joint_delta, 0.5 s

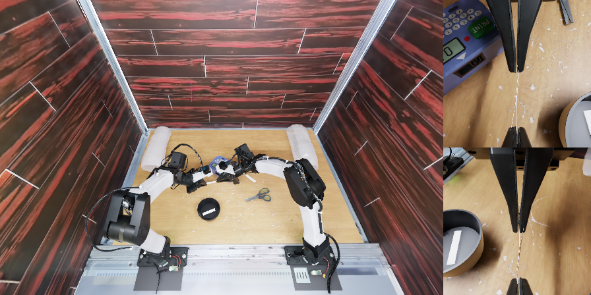R joints 34 120 81 -19 -58 -54, 308 71 90, -24 86 -45, 96 27 -1, 0. L joints -10 86 50 -32 38 57, 289 144 90, 17 -66 -73, -97 -25 0, 0. Camera -127 58 876, 63 0 -77, -1 -100 -1

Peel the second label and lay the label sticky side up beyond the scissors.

R459498529390499423500 L513487508426459531499
